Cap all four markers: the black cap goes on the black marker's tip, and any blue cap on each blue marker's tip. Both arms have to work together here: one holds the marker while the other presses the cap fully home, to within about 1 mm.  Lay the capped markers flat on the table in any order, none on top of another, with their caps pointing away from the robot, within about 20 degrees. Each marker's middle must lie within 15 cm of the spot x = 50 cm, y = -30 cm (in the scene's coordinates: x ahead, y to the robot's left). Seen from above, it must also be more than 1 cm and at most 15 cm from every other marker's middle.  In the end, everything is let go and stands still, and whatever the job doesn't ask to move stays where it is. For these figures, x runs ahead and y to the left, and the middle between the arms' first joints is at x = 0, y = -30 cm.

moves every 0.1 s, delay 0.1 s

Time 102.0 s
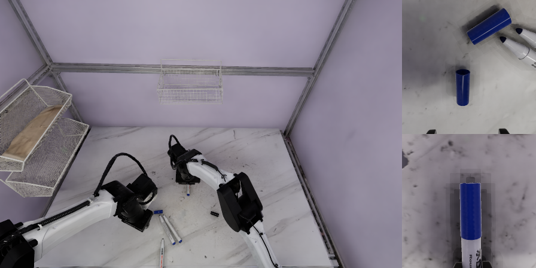C546 R489704368501597526600499501012 L448694316504600506591499459040

L496513510510501499500
L495513508508501500500
L494509505506501501500
L494507505505501502500
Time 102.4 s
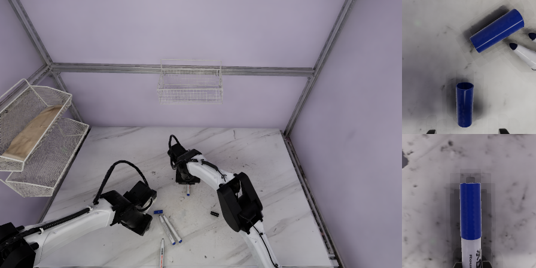C546 R489704368501597526600499501012 L448700317507599512591499458040

L494506504504501502500
L493508502502501503500
L492509500501501503500
L491510500501501504500
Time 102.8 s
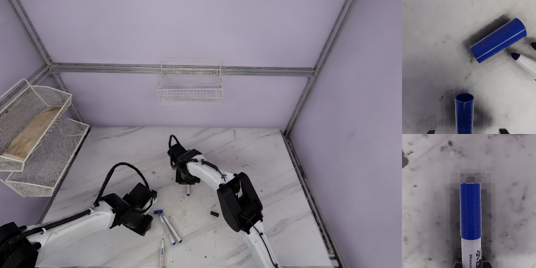C546 R489704368501597526600499501012 L449702318509598516591498458040

L491511499500501504500
L490509498499501505500
L490506499499501505500
L490504498500501505500
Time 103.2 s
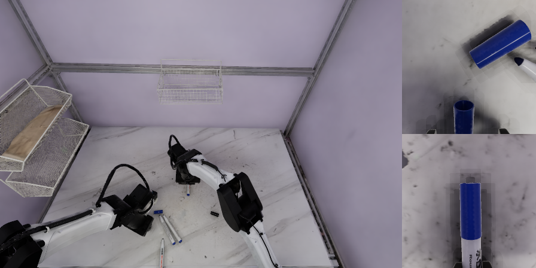C546 R489704368501597526600499501012 L449704319509598516591498458040

L490504498500501505500
L490504498499501505500
L490504497499501505500
L490503497499501504500
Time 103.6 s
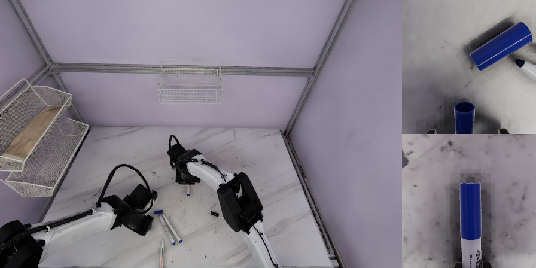C546 R489704368501597526600499501012 L449704319509598517591499458040

L490503497499501504500
L490503497499501504500
L490503497499501505500
L490503497499501505500
L491503497499501504500
L492503496499501504500
L492503496499501504500
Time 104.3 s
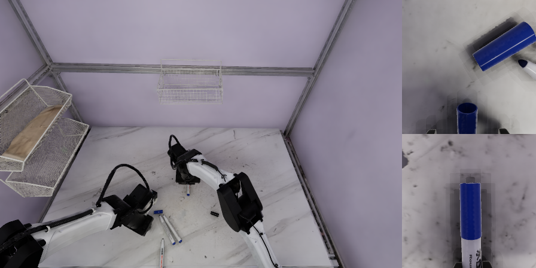C546 R489704368501597526600499501012 L449704319509598517591499458040

L492503496499501504500
L492502497499501504500
L493502497499501504500
L493502497499501504500
L493502497499500503500
L493502497499500503500
L493502497499500503500
L493502497499500503500
L493502497499501503500
L493502497499500503500
L495501497499501503500
L496501498
L496501498
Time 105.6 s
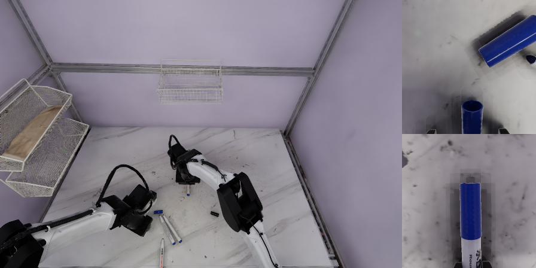C546 R489704368501597526600499501012 L448704319507598517591500458040

L496501498
R500500500500500500518 L497500498499500502460
R500500500500500500518 L497498498499500501460
R500500500500500500515 L498498498499500501481
L498498499500500501489
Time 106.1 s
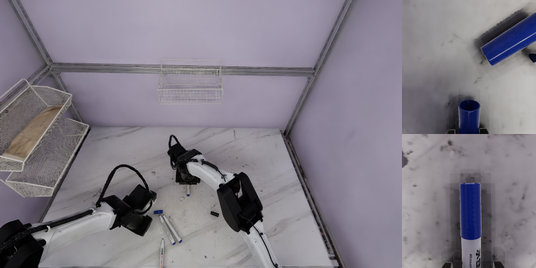C546 R489704368501597526600499501028 L447704319507598517591501458012

R500492500 L498498499500500500489
R500485500 L498498499500500500489
R498470496500498500500 L498492499
R496457493500496500500 L498484499
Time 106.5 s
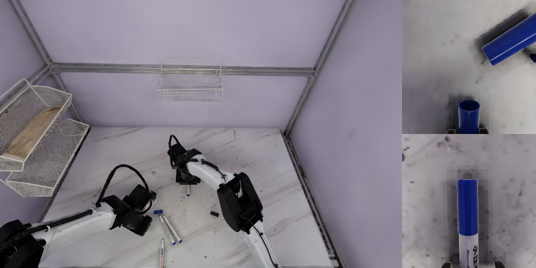C546 R490703368502597524600498501028 L447704319507598517591501458012

R497460493500496501500 L499483499
R493456478499490501500 L496469508503503498490
R490453463497484501500 L492458516506505496490
R486451454497480502500 L485457523509509495490
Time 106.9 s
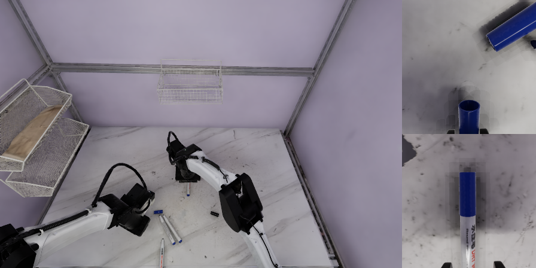C546 R490697365503598522600496504028 L445700318506599516590502457012

R485454450497479503500 L482462525511512494490
R489465454497481502500 L483472522510514495490
R491474455496481501500 L483479524511516496490
R491478454496481501500 L484480528514518496490
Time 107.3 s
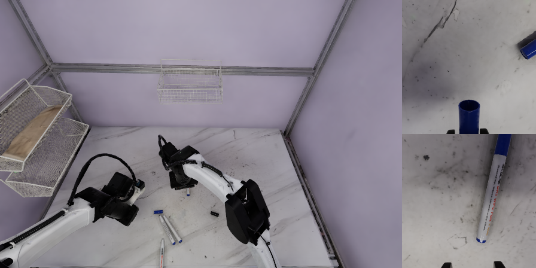C546 R485687352499598518598497522028 L436692326510596525588503453012

R491479455496482502500 L486481531515517496490
R489476454496481503500 L486482533518517497490
R489475454497481504500 L486484534519518498490
R490476456497482503500 L486485534519517498490
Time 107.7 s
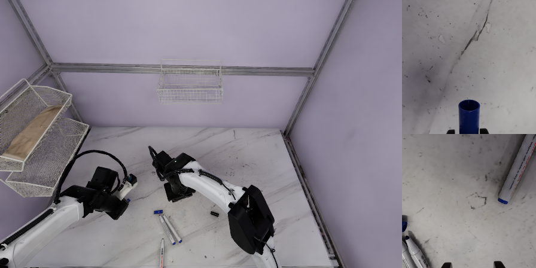C546 R483685339498599513592497538028 L428689333514593533582508444012

R492478458497483503500 L488486531518516499490
R493479464497485503500 L491488528517515500490
R496482469497488503500 L494490525515514500490
R496483474498490503500 L496491522513512500490
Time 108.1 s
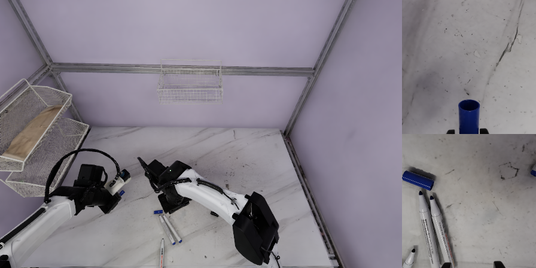C546 R480682328496600509586499552028 L421687340516589543576517437012

R497484477498491503500 L498492520512510499490
R498484481499492503500 L501493517510508499490
R499484483499493503500 L504494513508506498490
R499484484499494503500 L506494510506505498490
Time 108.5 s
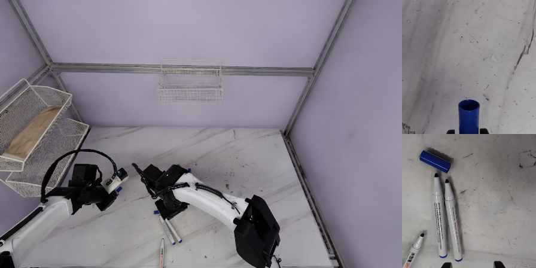C546 R478681323496600507582500557028 L418686344518586549571523434012

R499484484499494503500 L506494508505504497490
R499485484499494503500 L506494507504503497490
R499485484499494503500 L505495507504503497490
R500485487499495503500 L505495507503502497490
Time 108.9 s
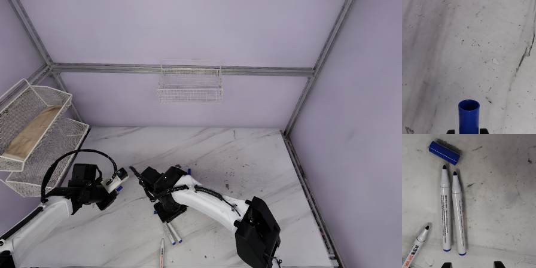C546 R478681320496600506580500560028 L418686345518585550570524433012

R500486489499496503500 L506495507503502497490
R501486491500497503500 L506495507503502497490
R501486492500497503500 L506494507504502497490
R501486493500497503500 L506493507504502497490
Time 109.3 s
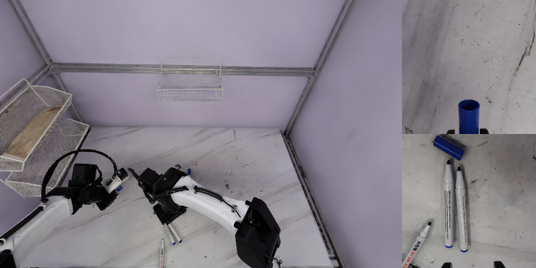C546 R478680319496600505579500561028 L418686345518585549570524432012

R501486493500497503500 L506493507504502497490
R501486493500497503500 L506493507504502497490
R500486493500497504500 L506493507504502497490
R500486493500497504500 L506493507504502497490
R500488494500498503500 L505494506504502497490
R500491495 L504495505503502498490
R500493495 L502496503
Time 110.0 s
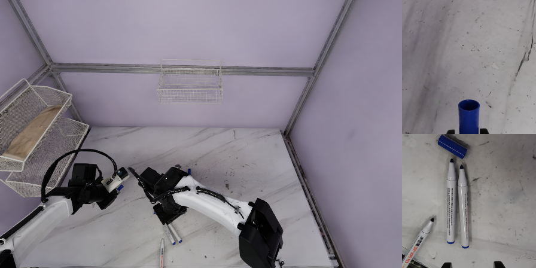C546 R478679318494600505579501562028 L419686346521584551569524432012

R500493495 L501497502
R499493496 L500498502
R499493496 L500498502
R499493496 L500498502
R499493496 L500498502
R499493496 L500498502
R499493496 L500498501
R499493496 L500498501
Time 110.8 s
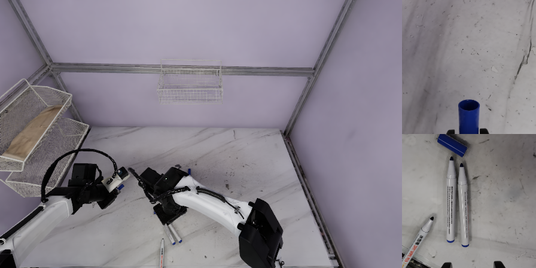C546 R478678318495600505578501562028 L420685346522583551569524432012

R499494497
R500496499
hold
hold
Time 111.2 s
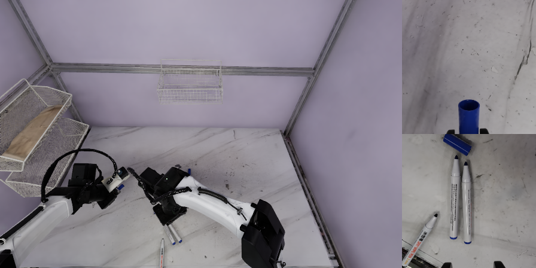C546 R478677317493600505578502563028 L420685346522583551569524431012

hold
R499507501502500501494
R497515502504500502494
R494528503507500504500
R489534507510500506500
R486533510512501508500
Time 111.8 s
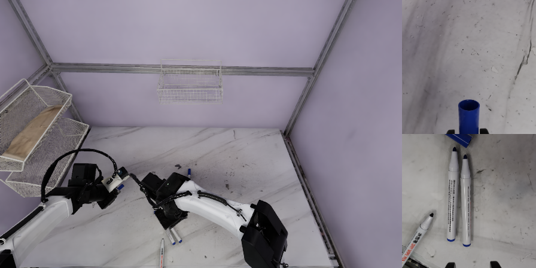C546 R479683315494600505577502564023 L420685346522583551569524432012

R484520513511502508500
R484514515511502509500
R485510514510503508500
R489513511508503506500
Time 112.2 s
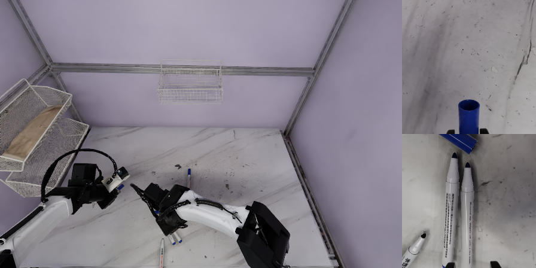C546 R478692316490599511576501565023 L420685346522583551569524432012

R490512510507503505500
R490511509506503505500
R492510509505503504500
R493508508505503504500
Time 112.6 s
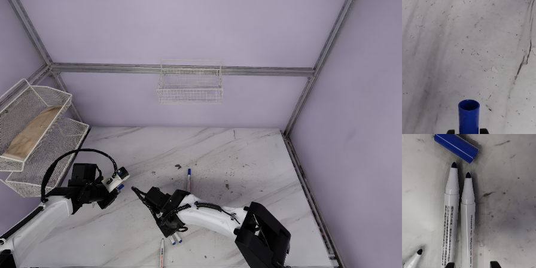C546 R476695317487598515576500565023 L420685346522583551569524432012

R494509507504502503500
R495510506503502502500
R495509506503502502500
R495508506503502502500
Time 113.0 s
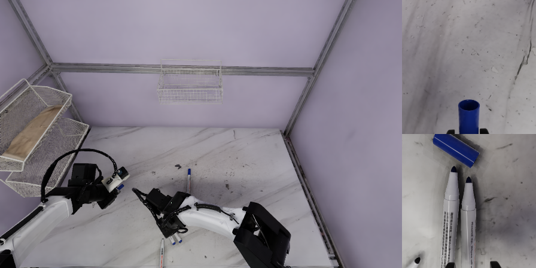C546 R476697317485598516576501565023 L420685346522583552569524432012

R496508505503502501500
R497506505502502501500
R497506505502502500500
R497506505502502500500
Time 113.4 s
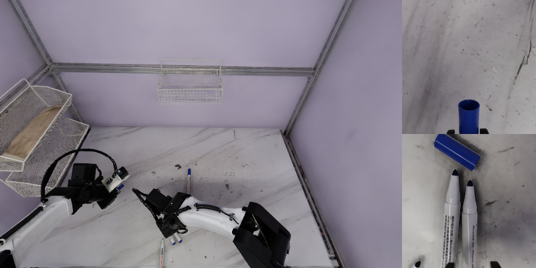C546 R475697317484597517576501565023 L420685346522583552569524432012

R497506505502502500500
R497506505502502500500
R497506505502502500500
R497506505502502500500
R498506504
R498506503
R499506501
R500506500
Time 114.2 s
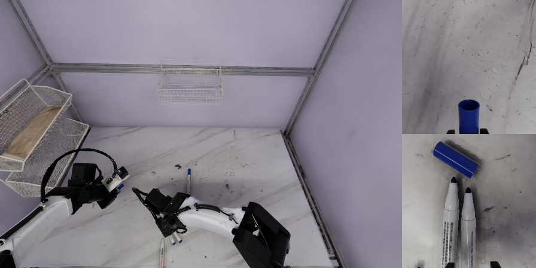C546 R475697318484597519577500564023 L420685346522583552569525432012

R500506500
R500506500
R501506500
R501506500
R501506500
R501506500
R501506500
R501506500
R501505500
R501503500
hold
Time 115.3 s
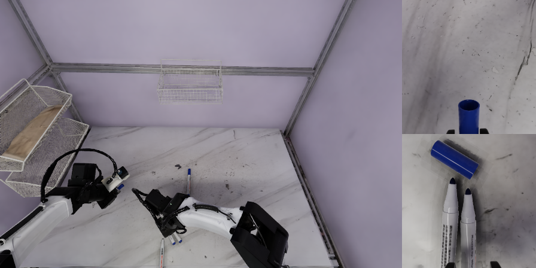C546 R475699319484597519577500564023 L420685346522583552569525432012

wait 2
R501503500
R502505501
R502508501
R502510502
R501509502
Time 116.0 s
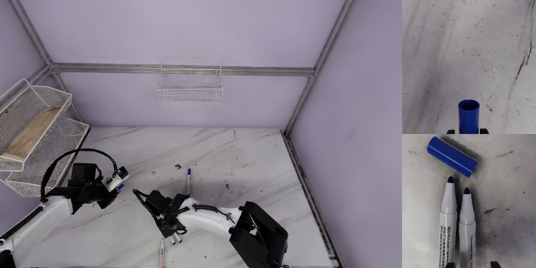C546 R475700318485597519577500564023 L420685346522583552569525432012

R501509502
R500508502
R500506503
R500505502
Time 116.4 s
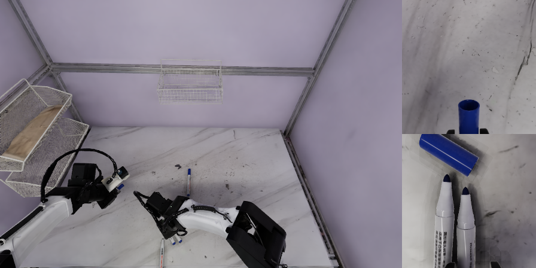C546 R475703318485597519577500564023 L420685346522583552569525432012

R500504502
R501503502
R501502502
R501501501
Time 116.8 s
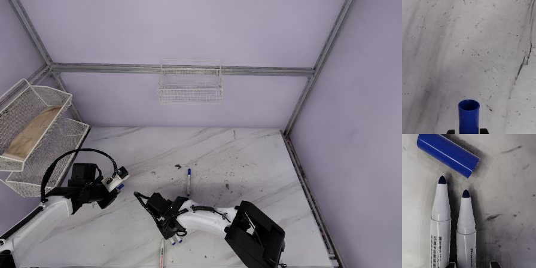C546 R475704318485597519577500564023 L420685346522583552569525432012

hold
R501501501
R501501502
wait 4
R501502500500500500477
R500503500500500500477
R501503500500500500489
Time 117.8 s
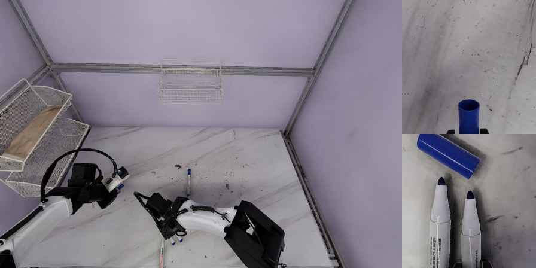C546 R475704318484597519577500564012 L420685346522583552569525432012

R501503500500500500489
R501503500500500500489 L504500502501502501490
R501502500 L508500503503504501490
R502495500 L518499507506510503490
R502488500 L526499509509515505490
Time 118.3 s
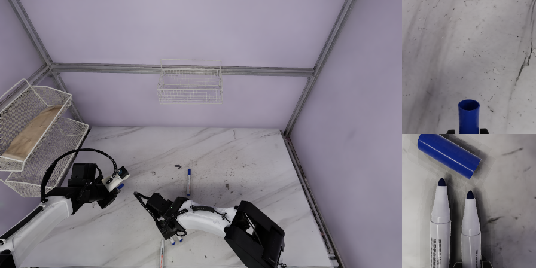C546 R475704319484597519577500564012 L420684347522582553568526431012

R507474503497499500490 L533500510512519506490
R511461507494498500490 L534503511513520507490
R510461507495498501490 L524507507509515506490
R514459511492496504490 L522511505508514506490
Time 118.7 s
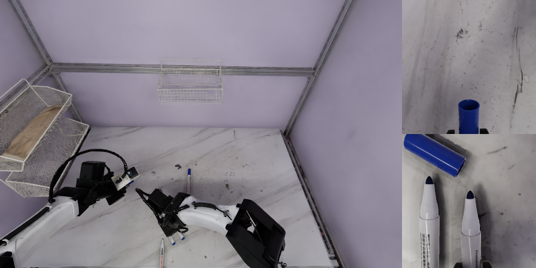C546 R477702321486598516578500563012 L430681351529576559553539424012

R521461511488494505490 L523512505508515506490
R520464510487493506490 L522513504507514506490
R523465514487493509490 L525512504508515506490
R524467511486491512490 L526511505509515506490
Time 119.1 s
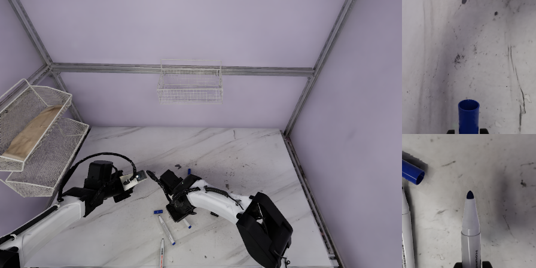C546 R484695328484598507578508562012 L437680354534571561539549422012

R521469507487490512490 L524511504508514505490
R521468511488491515490 L526511505509515505490
R521469512488491518490 L527511505510515506490
R517473508490491517490 L525511504509514505490
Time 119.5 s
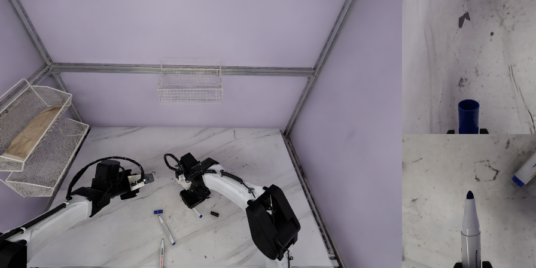C546 R493690335475597495575523562012 L444680357540566563526558423012

R519476510491492519490 L529510504511516505490
R519478510491492521490 L531509506513517506490
R511482504493493518490 L525510504510514505490
R507485502494494516490 L528509505511515505490
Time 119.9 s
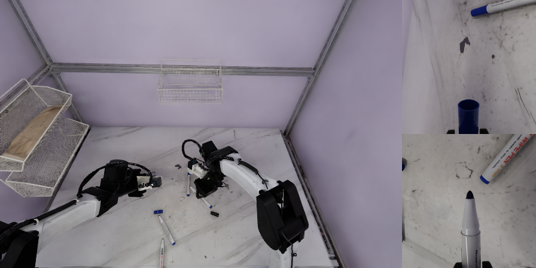C546 R502686343460591488569538561012 L453680359546561564511568428012

R502486498495494514490 L530505507513516505490
R496487495496494511490 L537504509516519505490
R495488495497496509490 L542501511518521505490
R494489494497497506490 L543496514521521505490
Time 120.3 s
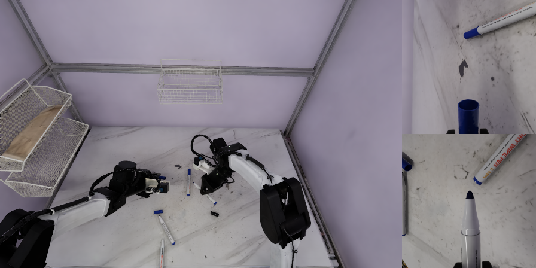C546 R505685345453587485564545562012 L461683361553557563496576435012

R494489494497497505490 L543492516523520504490
R495490494497498505490 L542493511521519503490
R495490494497498505490 L538494507519517502490
R495491494497498504490 L527495503513512501490
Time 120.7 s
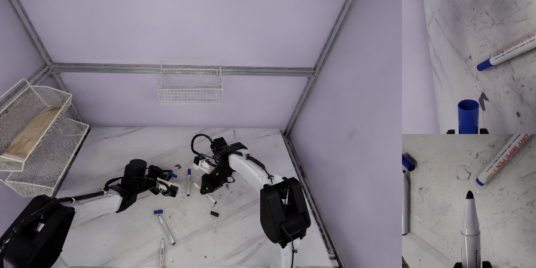C546 R504684345452586485563546563012 L473682365563548561481586452012

R495491494497498504490 L523497498509509500490
R496491494497498504490 L521498495506507500490
R495491494497498504490 L520501493503506500490
R495491494497498504490 L518504492501506500490
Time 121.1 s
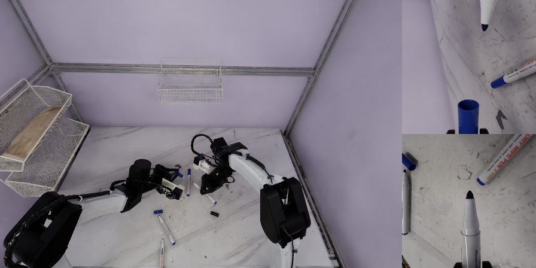C546 R504684345452586485562546563012 L479680365568543560476589462012

R495491495497499504490 L515505493500504500490
R495491495497499504490 L513506493500504500490
R495491495497499504490 L513507493500503500490
R495491495497499504490 L511507495
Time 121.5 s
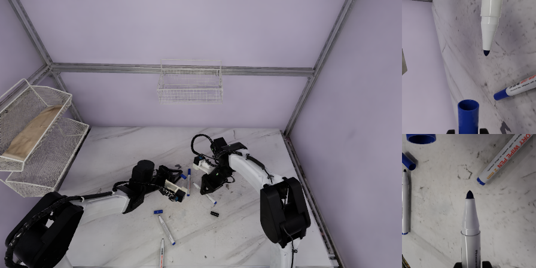C546 R504684345452586484562546563012 L483679363570543557474590464012

R495491495497499504490 L511507495499503499490
R496492495498499504490 L510507495
R498495496498499503490 L509506496
R499497497 L508506496
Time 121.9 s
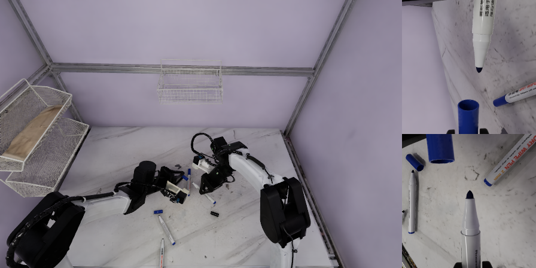C546 R503683344449585483561549562012 L484680362571543556473590465012

R500498498 L506506497
R500498499 L505506498
L505506498
L505506498
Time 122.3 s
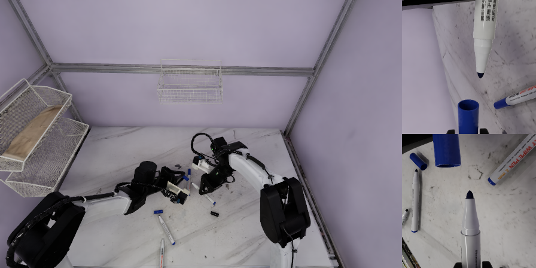C546 R503682343449584482560550562012 L485679362571543556473590465012

L505506498
L505506498
L505506498
L504506498
L502504499
hold
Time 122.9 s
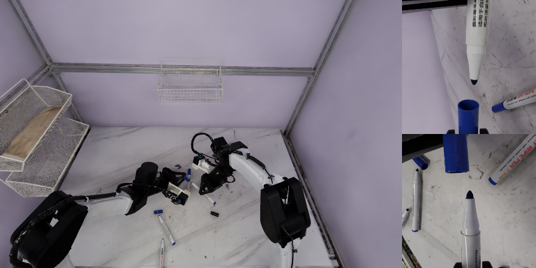C546 R503682343449584482560551562012 L486681361572543555473590465012

hold
hold
hold
L500502499
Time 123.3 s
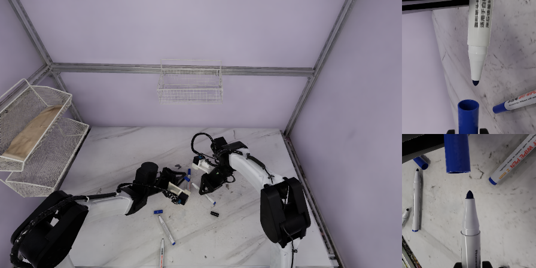C546 R503682343448584482560551562012 L486681362572542555474590465012

L500502499
L500503499500501501490
L501504499
L501506499500502502490
